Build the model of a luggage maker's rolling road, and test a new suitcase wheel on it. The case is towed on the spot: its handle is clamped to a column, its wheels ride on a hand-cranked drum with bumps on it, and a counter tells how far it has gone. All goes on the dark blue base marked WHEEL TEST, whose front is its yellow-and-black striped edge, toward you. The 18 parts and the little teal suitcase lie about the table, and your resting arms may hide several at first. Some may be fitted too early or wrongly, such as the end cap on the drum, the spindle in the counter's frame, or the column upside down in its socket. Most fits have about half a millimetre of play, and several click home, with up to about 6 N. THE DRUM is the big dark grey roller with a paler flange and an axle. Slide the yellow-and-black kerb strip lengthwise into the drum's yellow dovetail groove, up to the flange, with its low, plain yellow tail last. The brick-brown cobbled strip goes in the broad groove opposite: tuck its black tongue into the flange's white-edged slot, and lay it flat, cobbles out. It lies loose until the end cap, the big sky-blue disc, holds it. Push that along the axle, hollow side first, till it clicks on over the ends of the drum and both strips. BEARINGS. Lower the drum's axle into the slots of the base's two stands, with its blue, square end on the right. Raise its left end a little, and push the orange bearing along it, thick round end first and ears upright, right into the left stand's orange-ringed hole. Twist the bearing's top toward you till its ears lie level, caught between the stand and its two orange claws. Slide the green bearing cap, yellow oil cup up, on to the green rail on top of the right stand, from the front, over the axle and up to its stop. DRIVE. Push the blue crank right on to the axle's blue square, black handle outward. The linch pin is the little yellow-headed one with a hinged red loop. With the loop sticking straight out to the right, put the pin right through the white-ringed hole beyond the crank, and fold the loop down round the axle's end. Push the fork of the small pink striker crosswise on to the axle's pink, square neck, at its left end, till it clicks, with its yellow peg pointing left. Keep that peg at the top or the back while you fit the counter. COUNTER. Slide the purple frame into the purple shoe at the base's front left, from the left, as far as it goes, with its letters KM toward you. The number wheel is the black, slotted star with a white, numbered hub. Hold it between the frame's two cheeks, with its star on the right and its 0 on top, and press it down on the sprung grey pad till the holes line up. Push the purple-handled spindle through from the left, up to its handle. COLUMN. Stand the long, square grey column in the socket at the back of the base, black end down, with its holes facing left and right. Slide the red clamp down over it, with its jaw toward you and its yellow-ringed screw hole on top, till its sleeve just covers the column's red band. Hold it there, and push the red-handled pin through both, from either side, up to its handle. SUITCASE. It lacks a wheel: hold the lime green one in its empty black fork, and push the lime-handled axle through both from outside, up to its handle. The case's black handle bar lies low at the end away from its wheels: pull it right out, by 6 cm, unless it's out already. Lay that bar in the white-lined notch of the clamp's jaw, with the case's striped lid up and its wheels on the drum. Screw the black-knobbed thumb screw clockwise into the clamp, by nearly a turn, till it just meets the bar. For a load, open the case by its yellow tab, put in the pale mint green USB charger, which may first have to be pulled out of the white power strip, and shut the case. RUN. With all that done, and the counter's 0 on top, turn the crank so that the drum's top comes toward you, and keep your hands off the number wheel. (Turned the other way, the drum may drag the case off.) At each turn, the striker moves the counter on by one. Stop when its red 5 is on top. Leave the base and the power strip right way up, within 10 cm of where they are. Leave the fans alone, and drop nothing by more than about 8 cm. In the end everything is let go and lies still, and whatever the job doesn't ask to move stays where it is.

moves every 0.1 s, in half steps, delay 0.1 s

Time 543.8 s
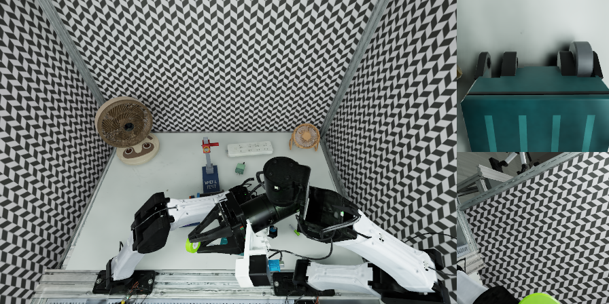C551 R487600275409512461474409533029 L514703309505599489482490402092

R540432536523516533490 L496498501
R540434538525516531490
R531448519520510525490
R527460518517510520490
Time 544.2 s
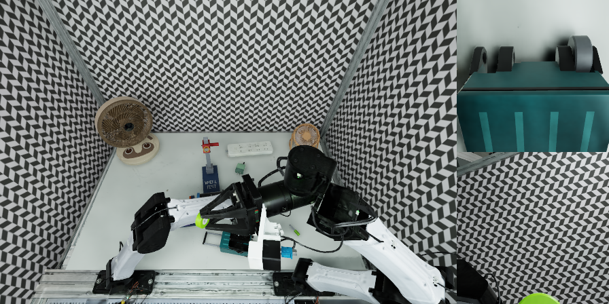C551 R491593282404504471488404527029 L513704309504599489482490402092

R523474521514510514490
R522478527514514512490
R522482523514512510490
R519482515512510510490
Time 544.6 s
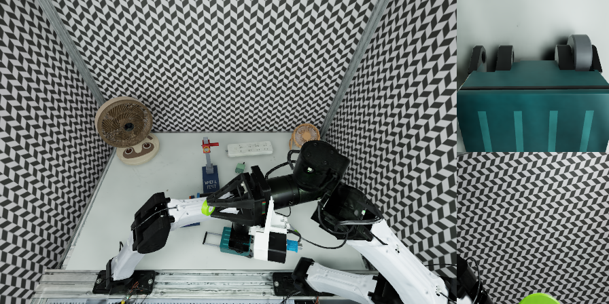C551 R494590286403501476494403523029 L513704309504599489482490402092

R520482513512510510490
R518482511511508508490
R518486513511510508490
R514488514511508506490
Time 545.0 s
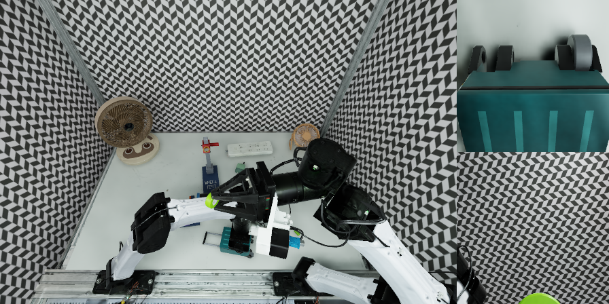C551 R495589289402499480496402521029 L513704309504599489482490402092

R513488508509506507490
R510488502509504507490
R510488498507504507490
R510490498507504507490
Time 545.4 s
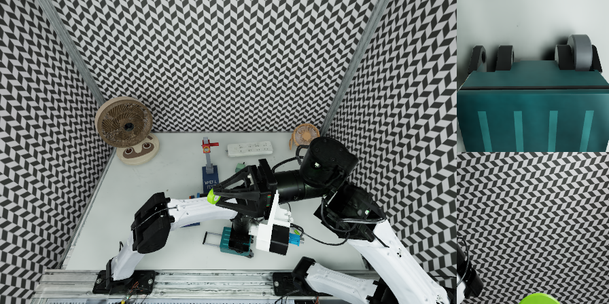C551 R496589290402499482497402520029 L513704309504599489482490402092

R510490498507504505490
R508492499507502505490
R506496501505502503490
R503498504
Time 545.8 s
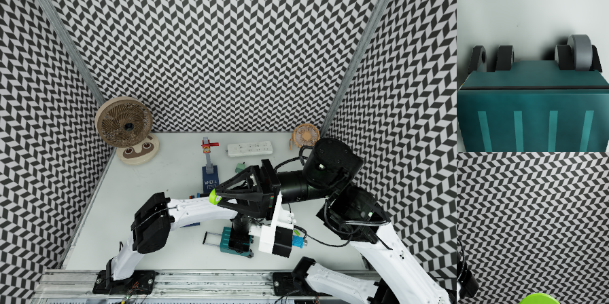C551 R497587290402498483499402518029 L513704309504599489482490402092

hold
R498504502
R498506502
R498504502
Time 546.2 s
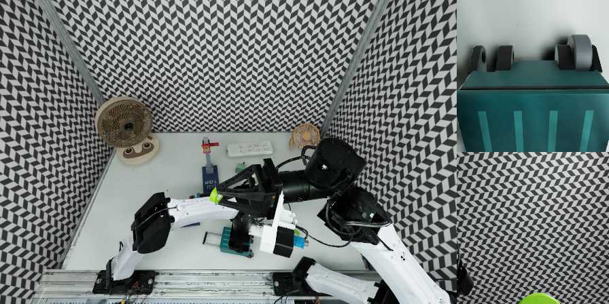C551 R497587290401497483500401517029 L513704309504599489482490402092

hold
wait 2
R505514530499512496490
R511524557499524492490
R515530569496528490490
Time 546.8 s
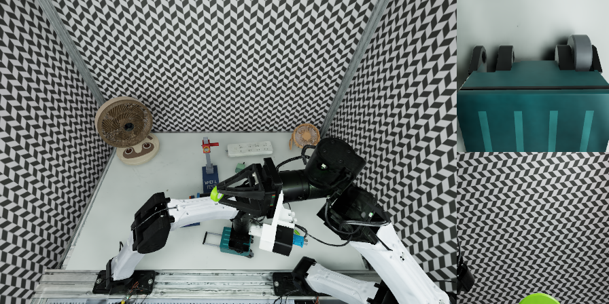C551 R498587292401497487500401516029 L513703309504599489482490402092

R514542567492528487490
R514552565488526486490
R514558565485526484490
R520560566483526484490
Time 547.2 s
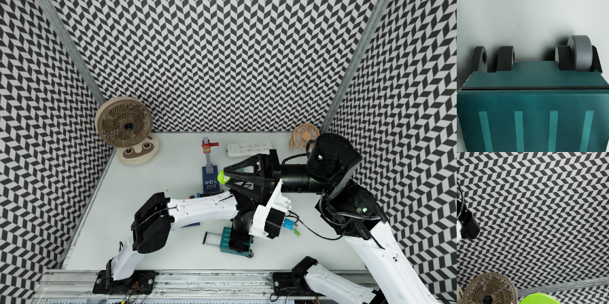C551 R500593304400502503498402519029 L513703309504599489482490402092

R524562565481528485490
R524562563479528485490
R530564560479526483490
R534564560479528485490
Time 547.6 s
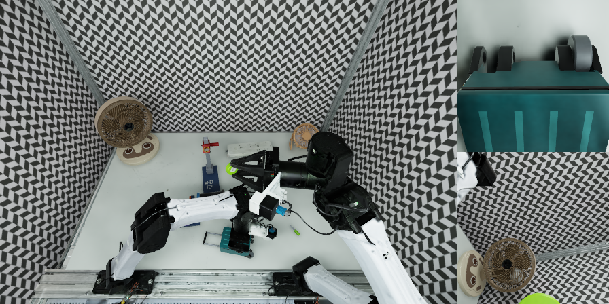C551 R504601315402510517495404527029 L513703309504599489482490402092

R536566559477528485490
R537570555475526486490
R543568552475528486490
R542566548476526488490
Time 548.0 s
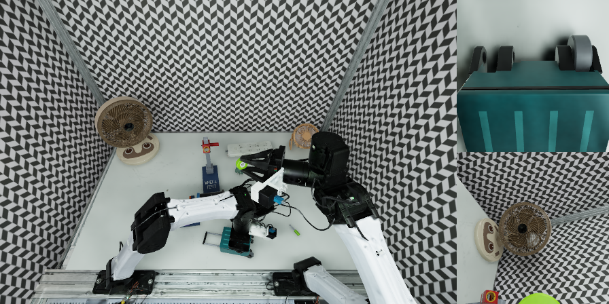C551 R510610325407518531494407537029 L513703309504599489482490402092

R546570546474526488490
R550572545474526488490
R551568539474526490490
R552568534472526490490
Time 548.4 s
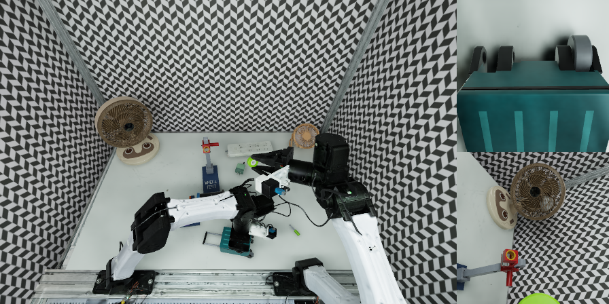C551 R518619333414527543496412547029 L513703309504599489482490402092

R555568530472526492490
R553566526472524492490
R556570522471526494490
R559570517471526494490
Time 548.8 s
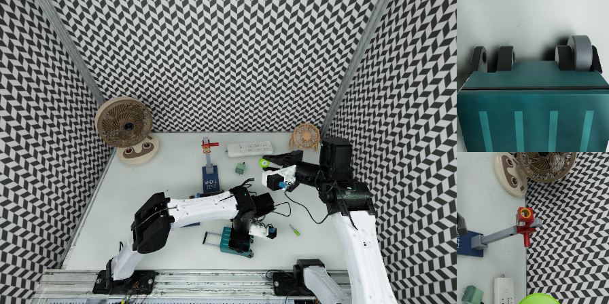C551 R528628338422535552501417556029 L513703309504599489482490402092

R556564511473524494490
R558564507471524496490
R559566503469526499490
R555566500469524499490
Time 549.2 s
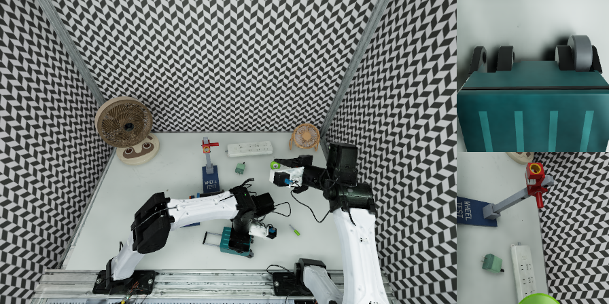C551 R538636342431543559508424565029 L513703309504599489482490402092

R554566494470524501490
R557566489468526501490
R551560488470524503490
R552562482468524505490
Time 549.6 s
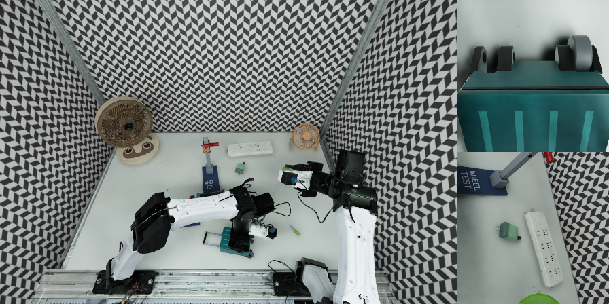C551 R548645342441550563519433571029 L513703309504599489482490402092

R553564478467526507490
R545558477471522507490
R542560471469522509490
R545560465467524511490
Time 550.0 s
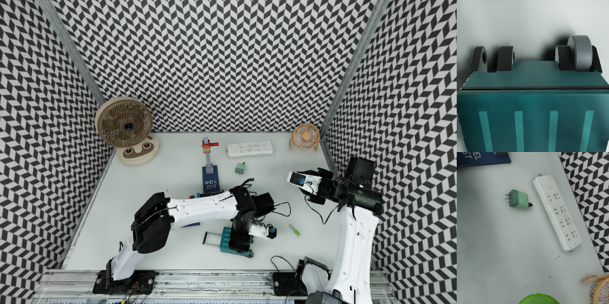C551 R558653341450557565531442575029 L513703309504599489482490402092

R536552468471522511490
R532556461470524515490
R531558453466524517490
R524548458472520514490
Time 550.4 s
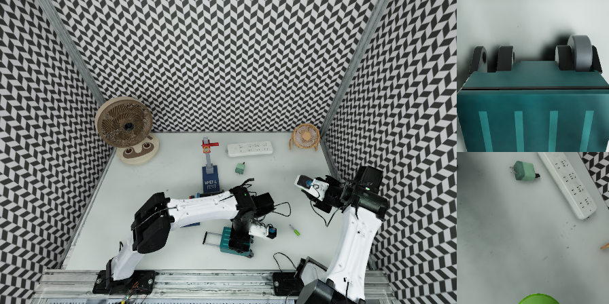C551 R566660337457563565544452576029 L513703309504599489482490402092

R511554454467514519490
R498566448461510524490
R493556455467506523490
R471556454465494524490
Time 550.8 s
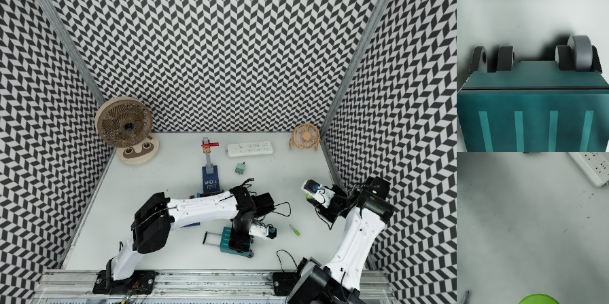C551 R571668332459568561555466576029 L513703309504599489482490402092

R453548459467482523490
R454542465469482521490
R450536467471478521490
R449528470474476518490
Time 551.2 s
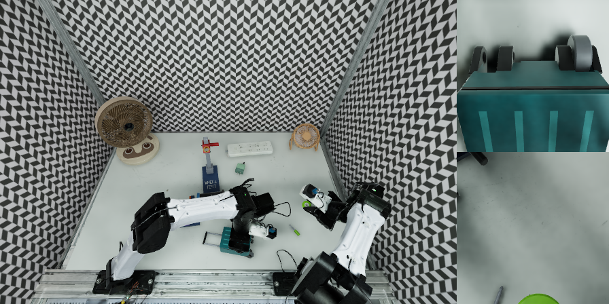C551 R568676329451572550554480582029 L513703309504599489482490402092

R449526472476476518490
R453522471478478516490
R463514473482486513490
R466510475484488513490
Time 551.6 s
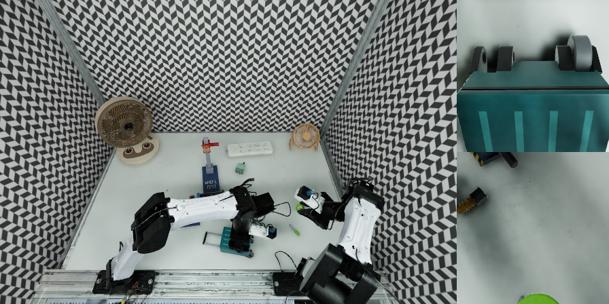C551 R563679327443572539546488588029 L513703309504599489482490402092

R466510477484488513490
R464512477482486513490
R464512477482486513490
R466510477482486513490
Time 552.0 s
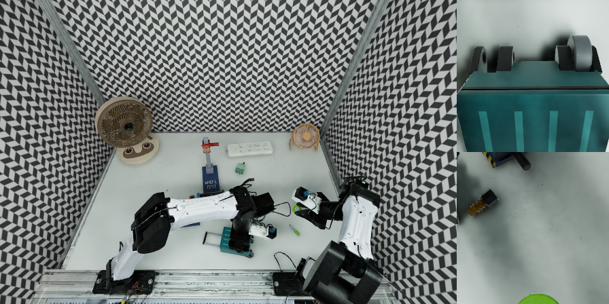C551 R561681327440572535541491591029 L513703309504599489482490402092

R470508476484488513490
R474504478483492511490
R478502477485494510490
R478500477485496510490
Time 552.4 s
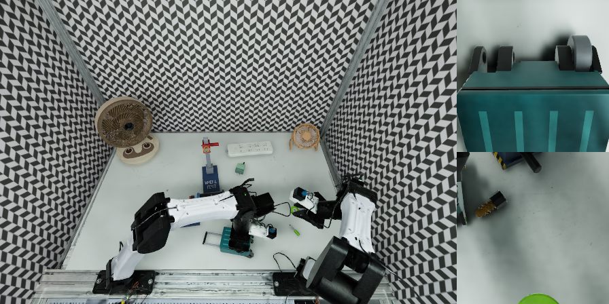C551 R559682327438572531537493592029 L513703309504599489482490402092

R480500477485496510490
R480500477485496510490
R483498480487496508490
R485498484491498505490
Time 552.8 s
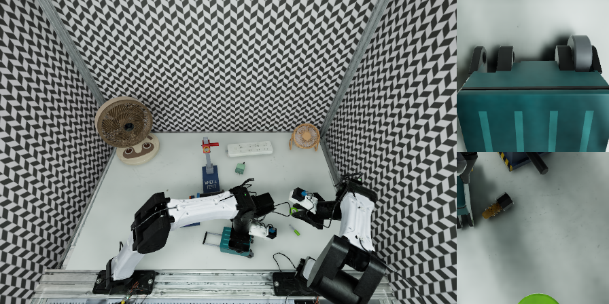C551 R558682326436572528536497593029 L513703309504599489482490402092

R492498489495500505490
R497498494
hold
hold
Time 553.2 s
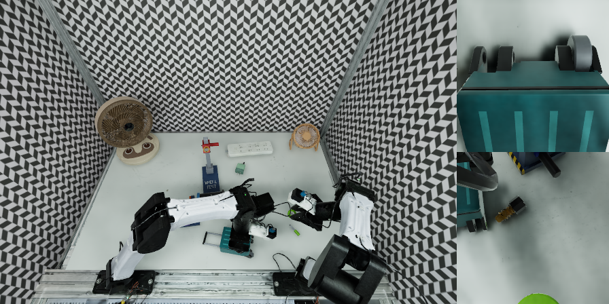C551 R557682324434571524535501594029 L513703309504599489482490402092

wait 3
L500502500
L502508498
L502512498
L500514498
L500518498
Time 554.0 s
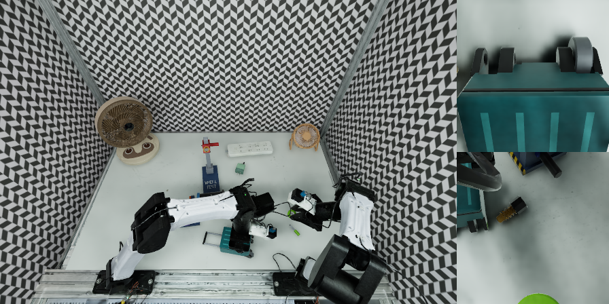C551 R556682324434571524535501594029 L514703309505599489482490402092

L495522497
L495526495
L493530495
L495532495
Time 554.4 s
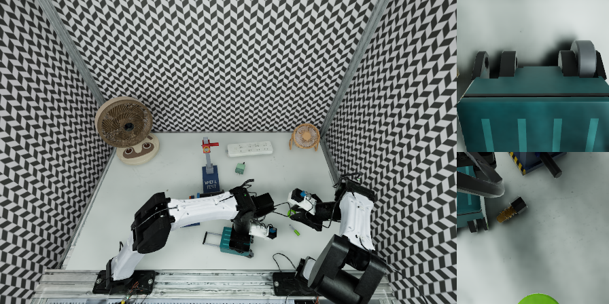C551 R556682324434571524535501594029 L514704309505599489482490402092

L495534493
L495532493
L495534493
L497534492
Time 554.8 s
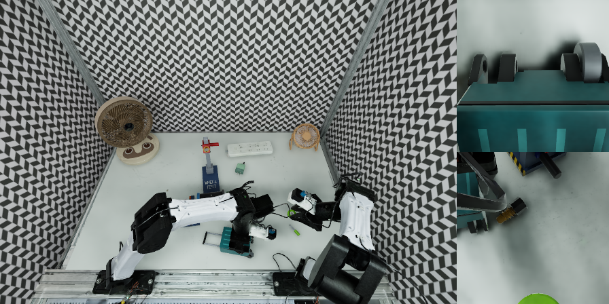C551 R556682324434571524535501594029 L514706309506599490482491402092

L495534491497498505500
L495538491497498507500
L492542489497498507500
L493540491497500507500
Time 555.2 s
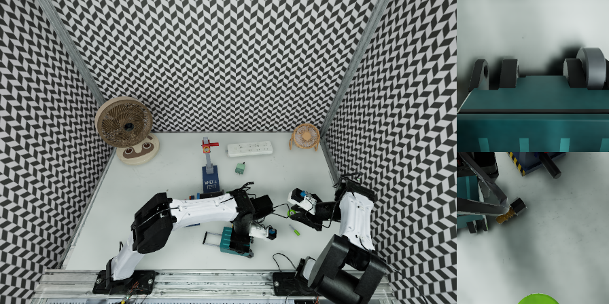C551 R556682324434571524535501594029 L514707309507599490482491402092

L490540489497500509500
L493534491497500507500
L493534491497500509500
L490534489497500509500
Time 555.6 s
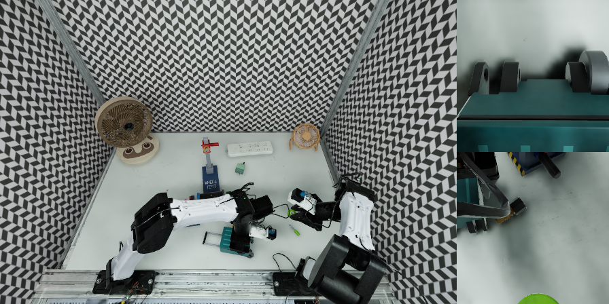C551 R556682324434571525535501594029 L515708309507599490482491402092

L490532489497500509500
L490530489497500509500
L493522493499500506500
L498510498
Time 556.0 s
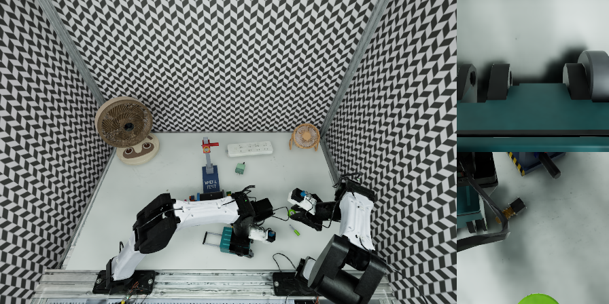C551 R556682324434571525535501594029 L514712308504599489483490402092

L500502500
hold
hold
hold
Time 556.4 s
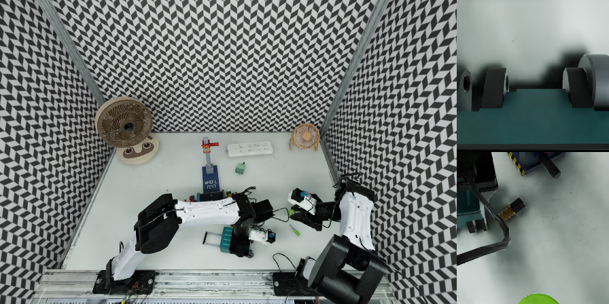C551 R556682324434571525535501594029 L514712307504599489483490402092

hold
L498498502500500500476
L498498502500500500476
L498498502500500500487
L498498502500500500488
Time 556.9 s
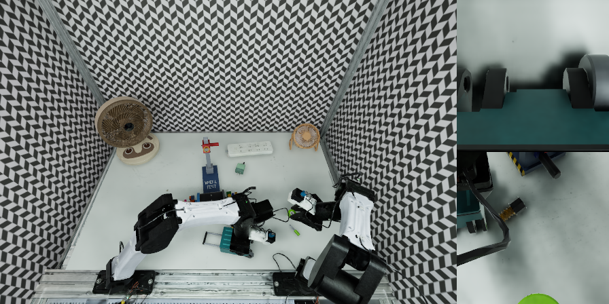C551 R556682324434571525535501594029 L514712307504599489483490402081

L498498502500500500488
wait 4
L498476500
L500452498
L493412497501500496490
L492376499503500491490
L479348495504500485490
L471326494507500481490
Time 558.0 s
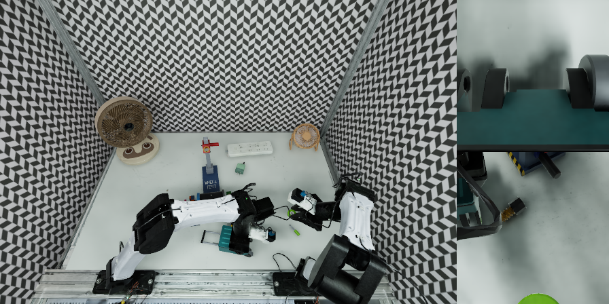C551 R556682324434571525535501594029 L513705307503599488483489402081

L475362494505500483490
L470368492505500483490
L465374493505502481490
L473378498510508472490
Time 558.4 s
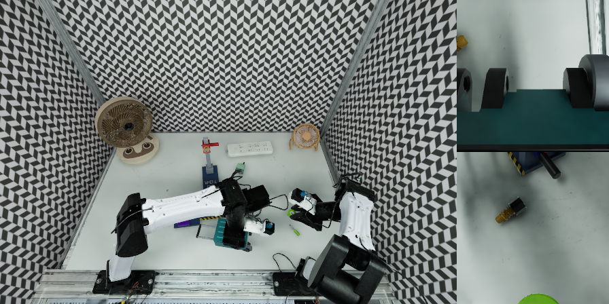C551 R556682324434571525535501594029 L509686306510599491482493402081

L489374508516514457490
L511394519521520450490
L526422524522524448490
L545446529525526450490
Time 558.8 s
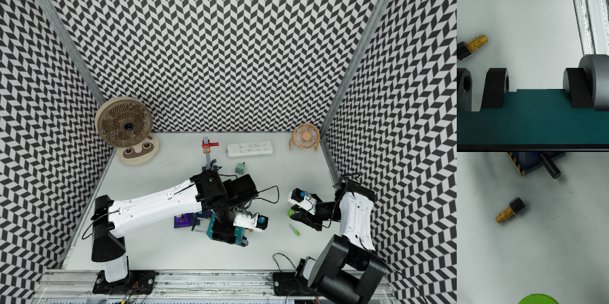C551 R556682324434571525535501594029 L506671306525597497476503403081

L556452534526526447490
L565444538532526442490
L567434540535528440490
L569426542539528437490
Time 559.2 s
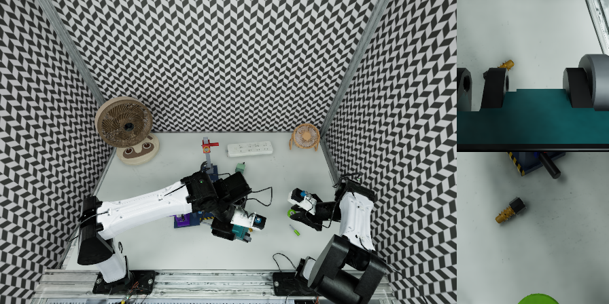C551 R556682324434571525535501594029 L509671310539592502467516407081

L571422542541528437490
L567420542543526437490
L565416542543526439490
L561408543547524438490
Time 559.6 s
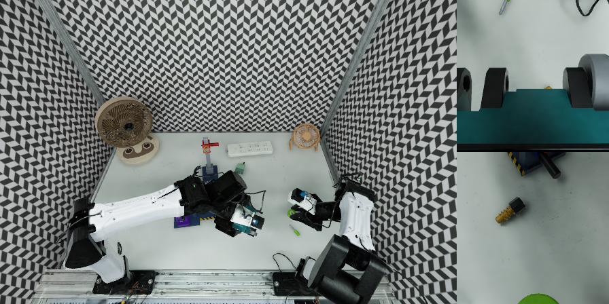C551 R556682324434571525535501594029 L515670315556583508460535415081

L561402541549524438490
L555398540553524437490
L553394538553522437490
L546390537555520439490
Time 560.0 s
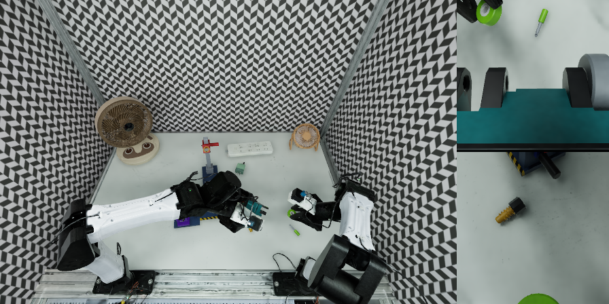C551 R556682324434571525535501594029 L519669319570570515459555427081

L544386536557520438490
L537382533559518438490
L533380531561518438490
L529380530563516438490
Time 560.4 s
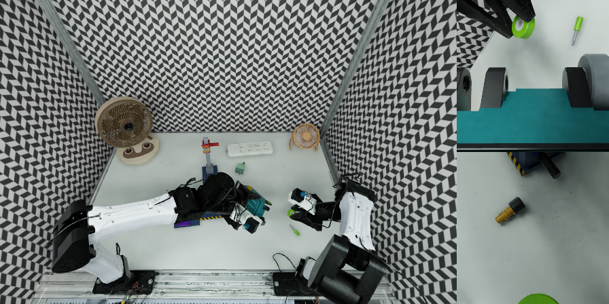C551 R556682324434571525535501594029 L522667323581556520463574443081

L525376529565514437490
L520380525567512439490
L518380524567512439490
L518392526569510439490
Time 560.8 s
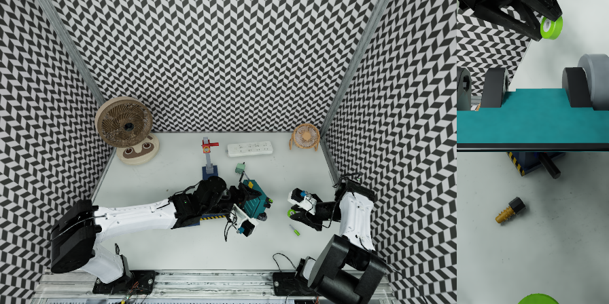C551 R556682324434571525535501594029 L524666326589538525472589463081

L518408527570508441490
L526448526559506448490
L532478523546504458490
L532486521539504462490
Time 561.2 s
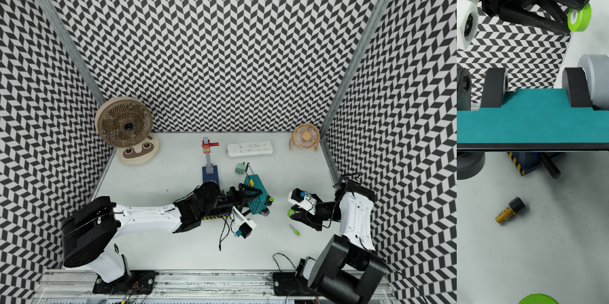C551 R556682324434571525535501594029 L527668330594520528484598485081

L529484518533502463490
L526486514527502463490
L524490512523502466490
L522494509521502468490
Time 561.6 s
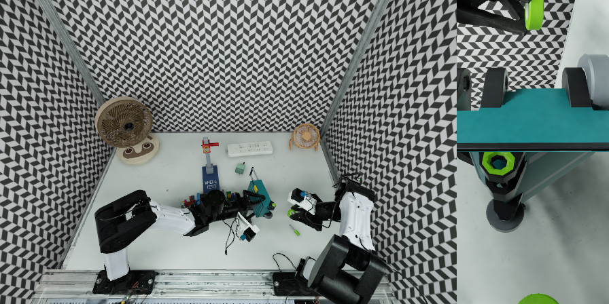C551 R556682324434571525535501594029 L531681332595515528487599491081

L517490505520502471490
L516476501520502471490
L514464502518502471490
L515452504518502471490
